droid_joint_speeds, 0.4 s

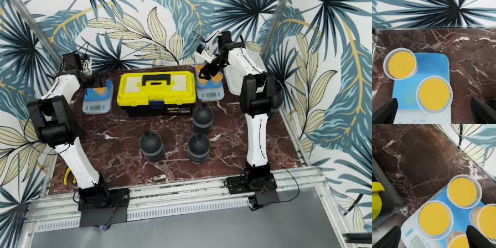R joints 4 129 118 -49 -24 -38, 545 -187 136, 40 45 -80, 76 -65 1, 80. L joints 8 115 94 -27 5 6, 538 365 137, 65 0 -76, 0 -100 0, 90. Camera -181 -28 852, 51 -4 -86, -10 -99 -2

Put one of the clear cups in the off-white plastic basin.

[0.02, 0.09, -0.08, 0.16, 0.02, 0.02, 0.12, -0.02, 0.13, -0.06, 0.18, -0.02, -0.03, 0.00]
